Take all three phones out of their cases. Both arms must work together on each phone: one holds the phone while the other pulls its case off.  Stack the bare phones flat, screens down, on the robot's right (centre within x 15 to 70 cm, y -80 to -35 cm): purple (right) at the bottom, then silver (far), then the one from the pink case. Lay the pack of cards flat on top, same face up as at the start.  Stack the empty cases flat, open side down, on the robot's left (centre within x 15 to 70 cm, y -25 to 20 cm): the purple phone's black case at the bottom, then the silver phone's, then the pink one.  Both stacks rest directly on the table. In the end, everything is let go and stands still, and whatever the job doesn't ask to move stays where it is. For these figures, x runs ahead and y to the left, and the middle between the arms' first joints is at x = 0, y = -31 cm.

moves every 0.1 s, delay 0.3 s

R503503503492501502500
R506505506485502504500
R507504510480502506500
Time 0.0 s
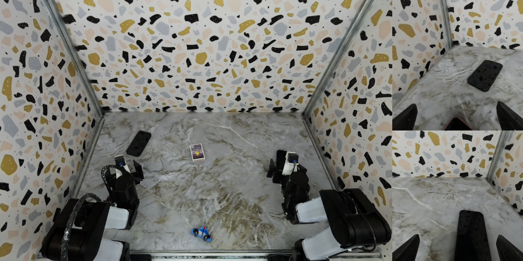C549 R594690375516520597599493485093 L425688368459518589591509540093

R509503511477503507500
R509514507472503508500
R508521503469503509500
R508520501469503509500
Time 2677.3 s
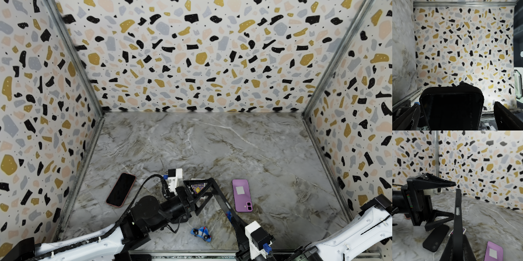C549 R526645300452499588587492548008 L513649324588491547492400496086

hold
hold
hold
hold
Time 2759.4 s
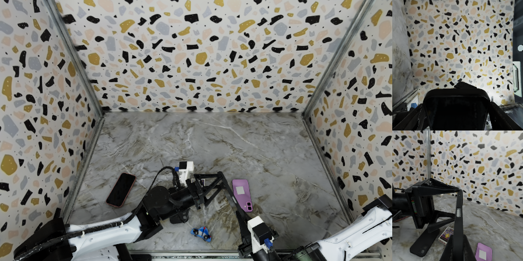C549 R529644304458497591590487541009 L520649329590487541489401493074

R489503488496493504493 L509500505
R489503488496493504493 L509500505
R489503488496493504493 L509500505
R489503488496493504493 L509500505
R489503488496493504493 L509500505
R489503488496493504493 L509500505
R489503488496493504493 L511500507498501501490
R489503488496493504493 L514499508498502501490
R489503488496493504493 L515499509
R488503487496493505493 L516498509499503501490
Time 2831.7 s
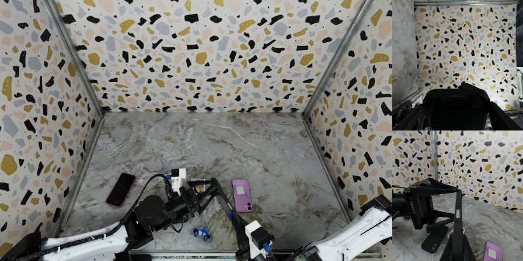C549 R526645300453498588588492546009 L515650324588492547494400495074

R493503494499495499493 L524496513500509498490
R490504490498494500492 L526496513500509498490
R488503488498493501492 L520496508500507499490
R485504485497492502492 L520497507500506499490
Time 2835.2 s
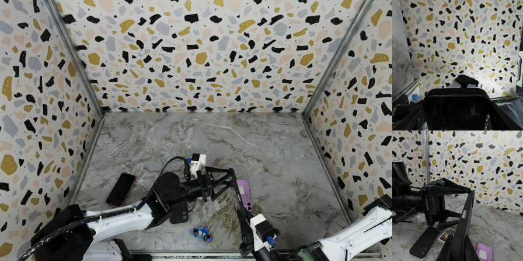C549 R530644305459497591591490540014 L528648331596490527491401495074

R487504488497494502490 L491501500499492499490
R487504489497494502490 L493500501499493499490
R488504490498495501490 L494499502500494499490
R490502491498495501490 L497498504500494498490
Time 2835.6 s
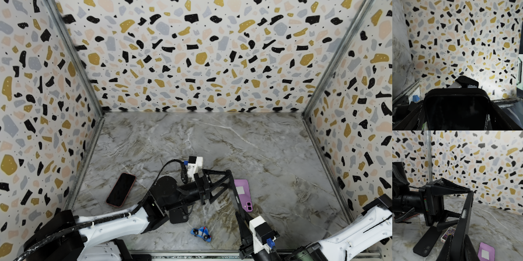C549 R529644303457497590590490542014 L526648330595491531492400495074

R491501492498495500490 L497497504500495498490
R491501492498495500490 L498497505500495498490
R491501492498495500490 L498497504500495498490
R491501492498495500490 L498497504501495498490
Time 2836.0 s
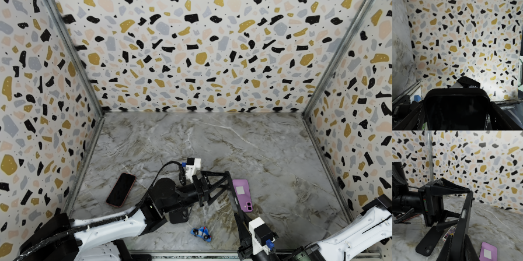C549 R528644303457497590590492543014 L525649329594492532493400496074

R491501492498495500490 L498497504501495498490
R491501492498495500490 L498497504501495498490
R491501492498495500490 L498496504501495498490
R490501492498495500490 L498496504501495497490
R490500492498495500490 L498496504501495497490
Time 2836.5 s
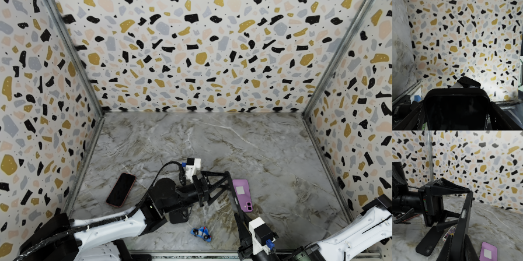C549 R529645303457497590590492543014 L525649329594493532494400496074

R490500492498495500490 L497496504501495497490
R490500492498495500490 L497496504501495497490
R490500492498495500490 L491497500500493498490
R490500492499495500490 L485497496500491498490
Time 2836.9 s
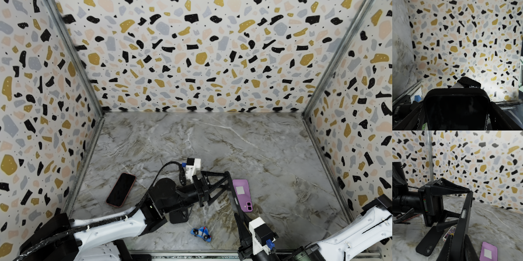C549 R529645303457497590590492543013 L525650329594493532494400496074

R491500492499495500490 L482498494500490498490
R493500495499496500490 L482499494500491498490
R496501498499497498490 L485499496500492498490
R498501499 L489499498500494498490
R498502499 L491500497500495499490
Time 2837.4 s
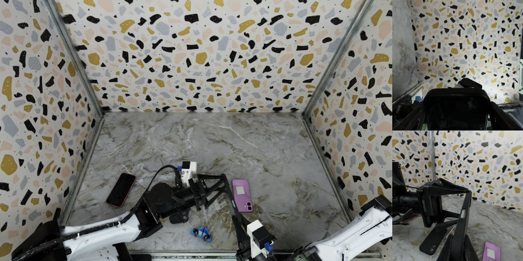C549 R527645301455497589589493545013 L521650327593493537494400496074

R498502500 L492500497501495498490
R499502500 L491501495501495498490
R499502500 L490502495501495498490
L490502495501496499490
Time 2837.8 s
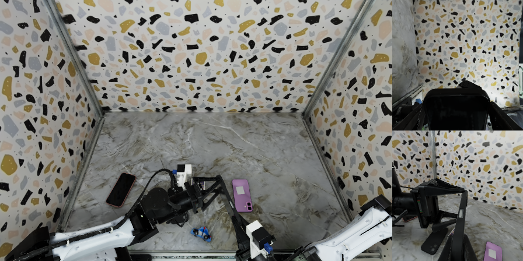C549 R526645300454498589589493545011 L518650326591494542495400497074

L492501496501497499490
R502501501 L495501498
R502501501 L497501499
L498500499
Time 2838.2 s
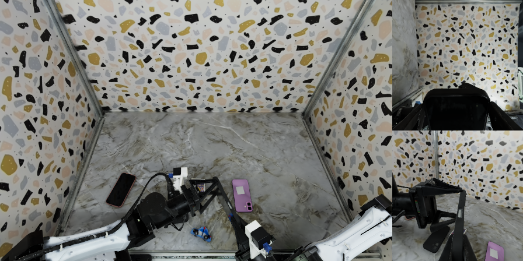C549 R525645300452499588588493548010 L516650325589493546494400497074

L498500498
L498500498
L499500498
hold
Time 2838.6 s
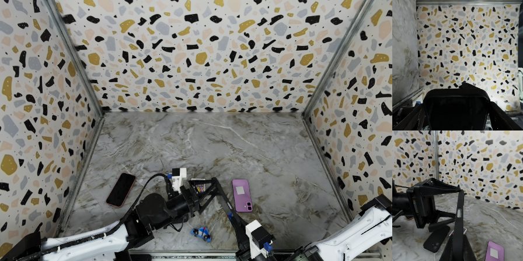C549 R526645300452499588588493548009 L515650324588494546495400497074

hold
R501499501
R501499501
hold
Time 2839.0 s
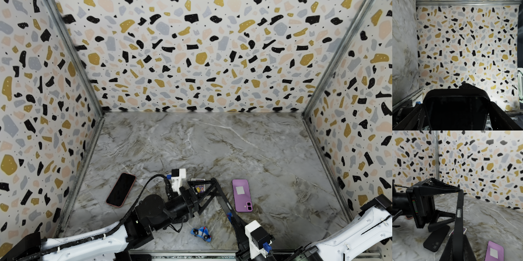C549 R525645300452499588587493548009 L515651324588493547494400497074

hold
L500499500501500500514
L500499500501500500512
L500499501500500500509
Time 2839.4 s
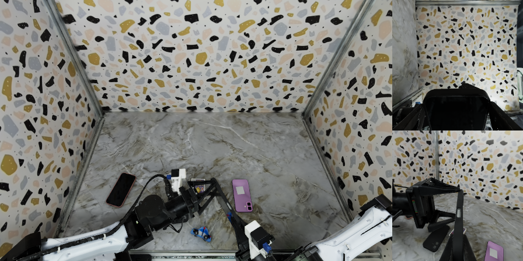C549 R525645300452499588587492548009 L515651324588493547494400496074

R502497501499502504492
R502497502499502505493
R502497501499502505493
R502497501499501505493
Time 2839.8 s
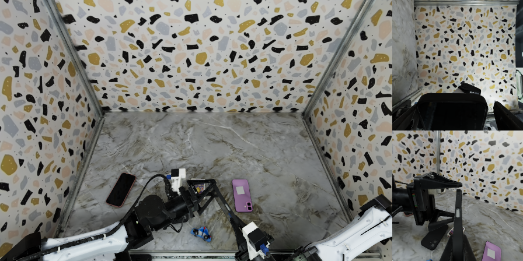C549 R525646300451500587587488548009 L515650324588492547493400496085

R502497501499501504493
R502498502499502504493
R503499502 L501503500
R504499503 L501503500
R504499503 L501503500
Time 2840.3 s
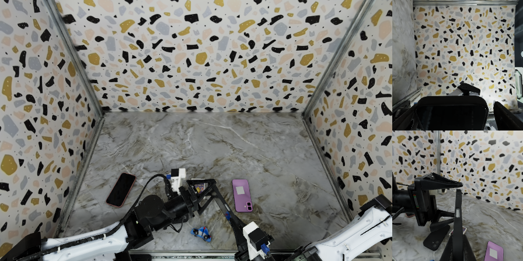C549 R525646300451500587587491549009 L515650324588491547492400496085

R504499503 L501503501
R503499502 L500503501
R503499502 L500503501
R503499502 L501503500
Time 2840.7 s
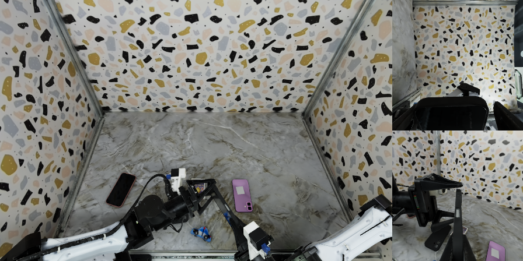C549 R524646299451500587587492549009 L515650324588491547492400495085

R503499502 L501503500
R503499502 L501502500
R503499502
R502498501
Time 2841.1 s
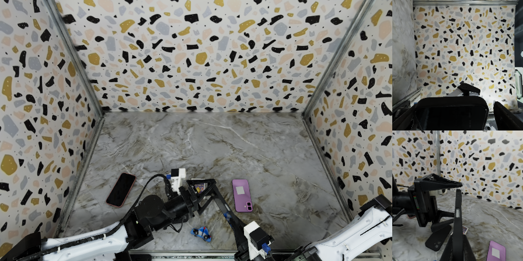C549 R525646300451500587587493549009 L515650324588491547492400496085

R502498501
R502497501
R502497501
R502497501
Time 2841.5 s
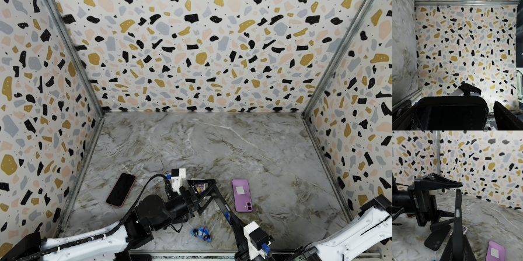C549 R525646300451500587587492549009 L515650324588492547493400496085

R502497501 L505500491
R501497501 L510500481
R501496501 L514500473
R501496501 L514499474
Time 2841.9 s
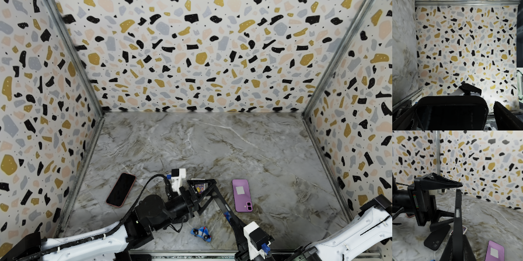C549 R525646300451500587587492549009 L515650324588493547494400496085

R501496500 L512499478501495499500
R501496500 L511499481502494499500
R501497500 L509499483502494499500
R501496501 L507497487502494499500
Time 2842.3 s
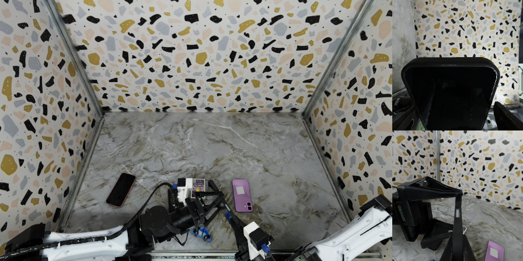C549 R525646300451500587587491549009 L520651313590493543494400498085

R501497501 L505496490502494498500
R501497501 L502496496502495499500
R502498501 L502498497502496499500
R502499501 L502499496502497499500
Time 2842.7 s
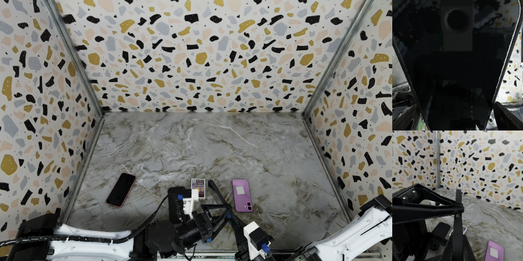C549 R525646300451500587587492549009 L525651305590493544494400497085

R502499501 L504500493
R502499501 L504501493
R502499501 L503500494
R502499501 L503500494
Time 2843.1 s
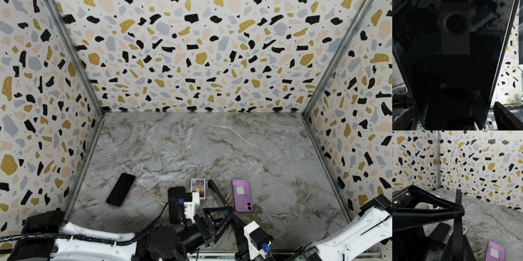C549 R525646300451500587587492549009 L526650304588492546493400496085

R502499501 L503501494
R502499501 L502501496
R502498501 L501502499
R502499501 L500502500
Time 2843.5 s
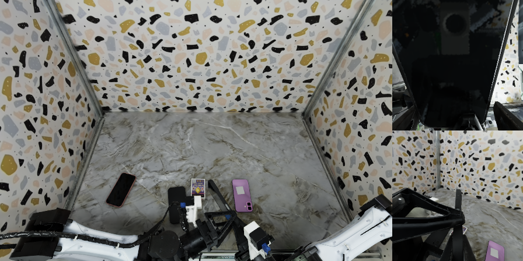C549 R525646300451500587587492549009 L527650301588491547492400496085

R502499501 L500502500
R502498501 L500502500
R502498501 L500502500
R502499501 L500502500
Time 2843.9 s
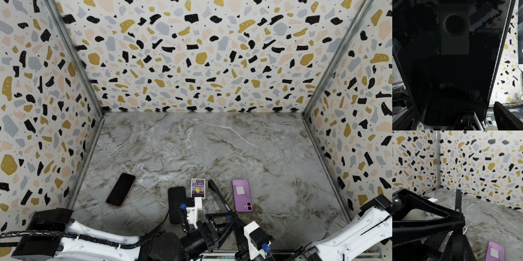C549 R525646300451500587587492549009 L527650300588491547492400496085

R502499501 L500502499
R502499501 L500502499
R502499501 L500502499
R502499501 L500502500
R502499501 L500502500
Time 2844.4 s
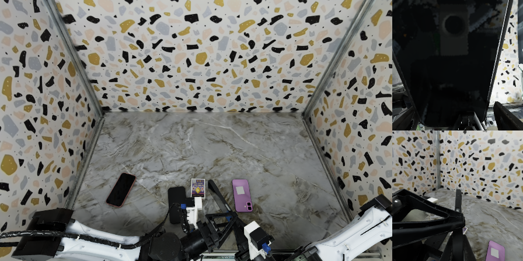C549 R525646300451500587587493549009 L527650301588491547492400495085

R501499501 L500502500
R501499501 L499505498
R501499501 L498507497
R502499501 L497508496
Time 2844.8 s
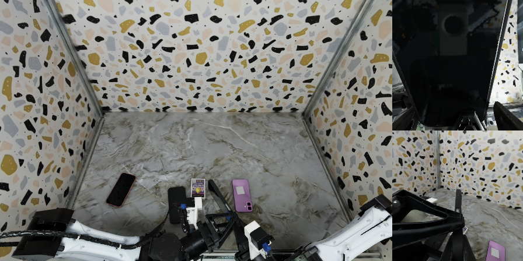C549 R525646300451500587587493549009 L527650300587491548492400495085

R502499501 L497508497
R502499501 L497508499
R502499501 L497508501
R502499501 L497508501
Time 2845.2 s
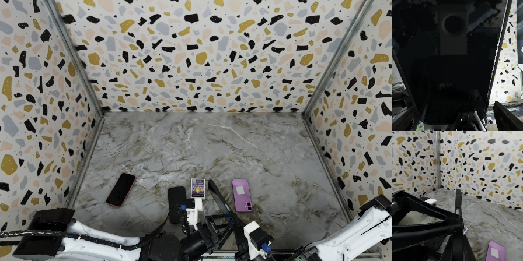C549 R525646300451500587587492549009 L527650300588490547492400495085

R502499501 L498508501
R502499501 L498508501
R502499501 L498507501
R502499501 L499505500
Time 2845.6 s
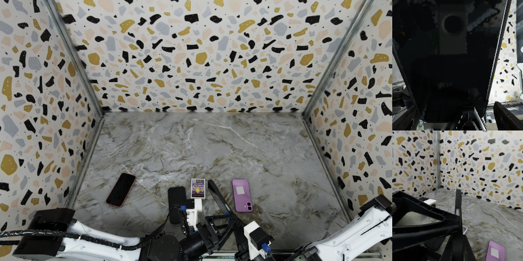C549 R525646300451500587587492549009 L527650299588490547491401495085

R502499501 L499503500
R502499501
R502499501
R502499501
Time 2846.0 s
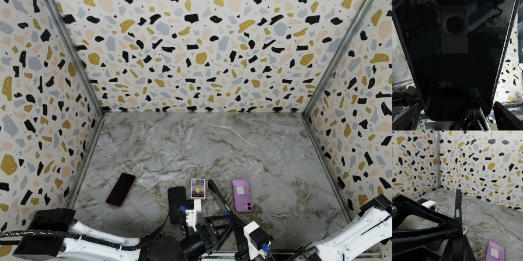C549 R525646300451500587587492549009 L527651299588491547492400495085

R502499501
R502499501 L500500500500500501469
R502499501 L500500500500500501469
R502498502 L500502500500500502481
R502498502 L500502500500500501481
R502498501 L500502500500500501481
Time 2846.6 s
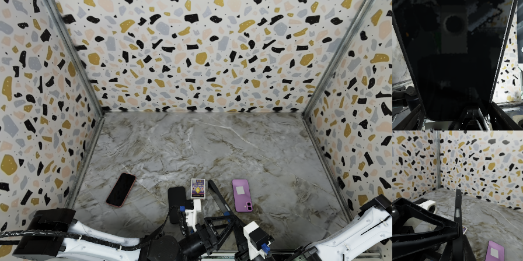C549 R525646300451500587587492549009 L527651299588490547492400495074

R502498501 L501502500
R502498501
R502498501
R502498501
R502498501
R502498501
R502498501
R502498501
R502498501
R502498501
R502498501
R502498501
R502498501
R503498502501501501522
R503498502501501501522
R502499501501501500517
hold
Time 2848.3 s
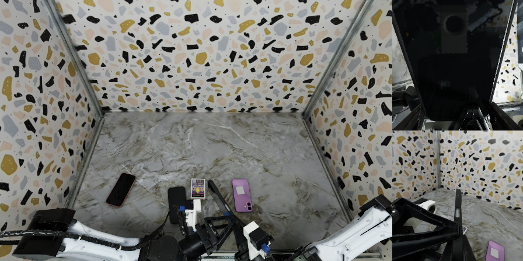C549 R525646300451500587587492549010 L527651299588491547492400495074

hold
hold
hold
hold
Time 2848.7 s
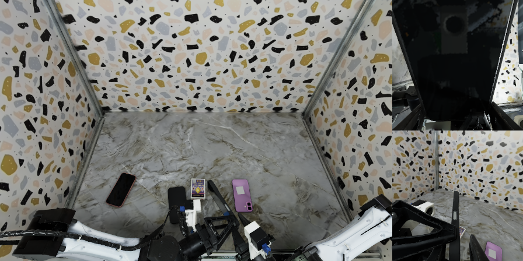C549 R525645300452499588588491547028 L527652300587491548492400495074

hold
hold
L496500508
L491499517
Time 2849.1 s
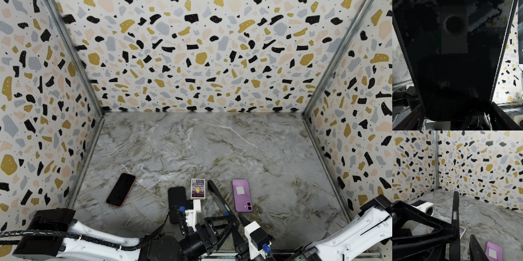C549 R525645300453499588588491547028 L527652300587491548492400495074

L486500523
L482499527
L484495520506500501490
R500502500 L487488513513501502490
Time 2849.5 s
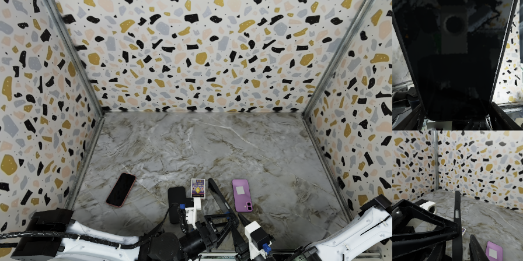C549 R525645300453499588588492547028 L526652302588493547494400495074

R500503500 L490479507520502502490
R500503500 L489475508524502502490
R500503500 L488474509526501502490
R499502500 L488473509527500502490
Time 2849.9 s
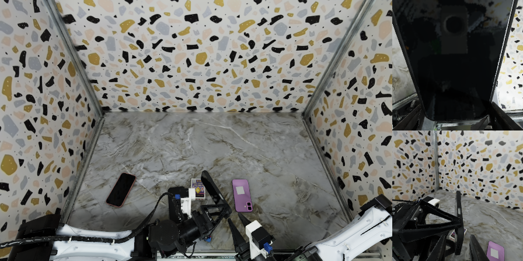C549 R525645300453499588588494547028 L522658310587501549507401489074

R499502500 L488472508528500502490
L488471509529500502490
L487471509529500502490
R499502499 L487470509530500502490
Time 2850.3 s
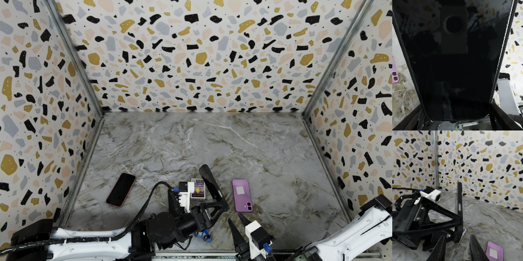C549 R526645300453499588588493547028 L520658314587502549520407469074

L488470508530501502490
L488469508530501502490
L488469508531501502490
L489468507531501502490
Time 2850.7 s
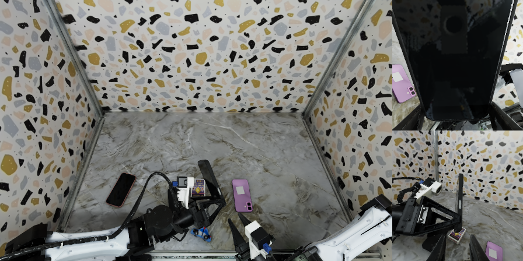C549 R526645300453499588588492547028 L518658319587503549532420448074

L490468506532501502490
L490467504532501502490
L491466503533501502490
L491466502533500502490
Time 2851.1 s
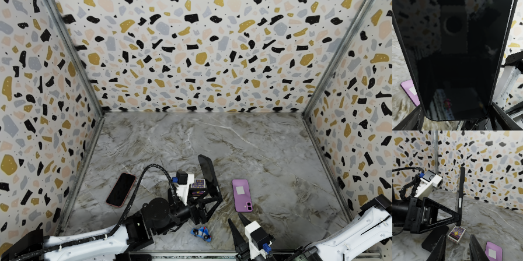C549 R526645300453499588588491547028 L516659323587504549541440431074

L492465502533500501490
L492464503533500501490
L491464504533500501490
L491464504534499501490
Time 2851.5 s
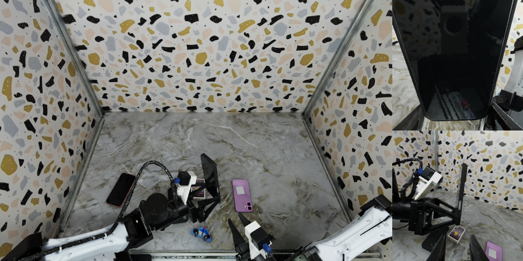C549 R526645300453499588588491547028 L514659326588505548546464419074

L492464503534500501490
L493464503534500501490
L492464503534500501490
L493464503534499501490
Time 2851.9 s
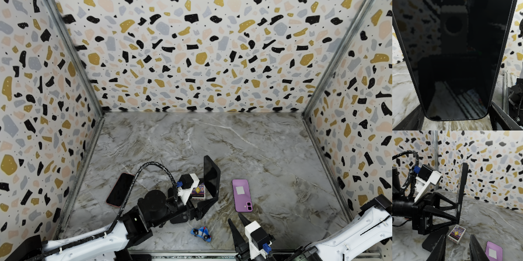C549 R526645300453499588588492547028 L513659328588505548548491413074

L493464503534499501490
L493464504534499501490
L493464505534499501490
L493463505534500501490
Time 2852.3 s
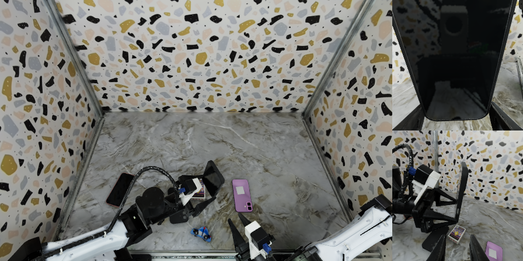C549 R526645300453499588588492547028 L512659329588505547546520413074

L494462504535500501490
L494460503535500501490
L496459501535500500490
L496458499536500500490
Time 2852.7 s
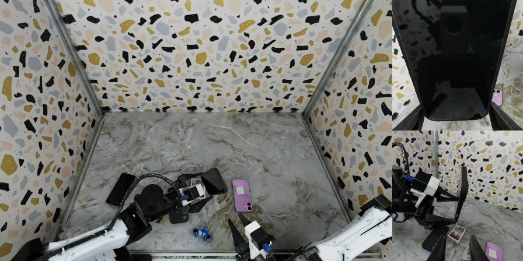C549 R526645300453499588588492547028 L510661332588506548540546421074

L497458499536500500490
L497458499536500500490
L497458499536499500490
L497457499536499499490
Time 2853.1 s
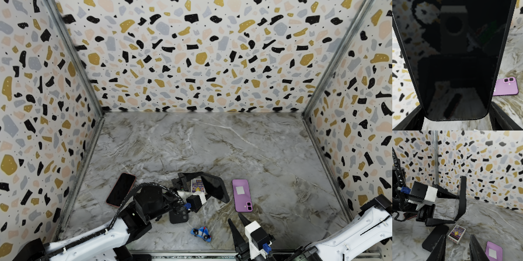C549 R526645300453499588588492547028 L510661332588507547530569434074

L497457499535499499490
L497457499535499499490
L497458499535499499490
L497458499535499499490
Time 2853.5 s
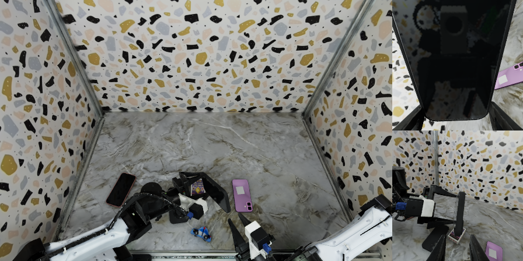C549 R526645300453499588588492547028 L510661332588507547518587454074

L497458499535499499490
L496458499535499500490
L496458499528499496490
L496458499521499492490
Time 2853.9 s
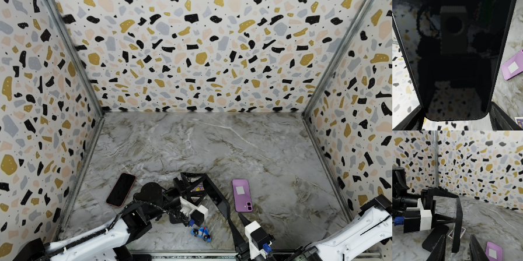C549 R526645300453499588588492547028 L510661333588507547505597477074

L496458499515499488490
L496458499511499487490
L496458499510499486490
L496458499509499485490
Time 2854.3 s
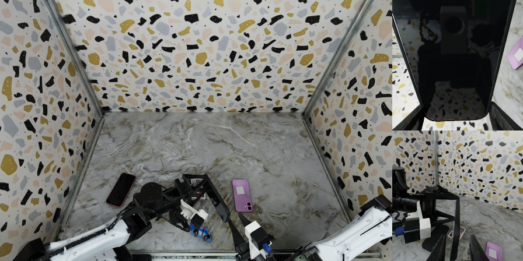C549 R526645300453499588588492547028 L510661333588507546495600495074

L497459499509499486490
L497463500508499487490
L497471500506500489490
L498478501504500492490
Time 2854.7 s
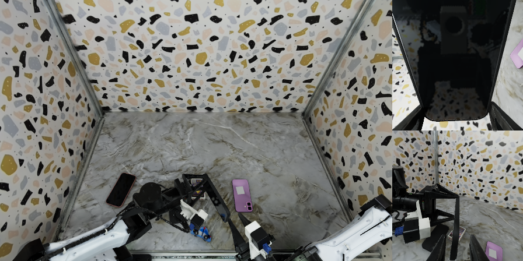C549 R526645300453499588588492547028 L510659332588504546497600498074

L499484500503500494490
L500490499502500497490
L501494499
L501497499
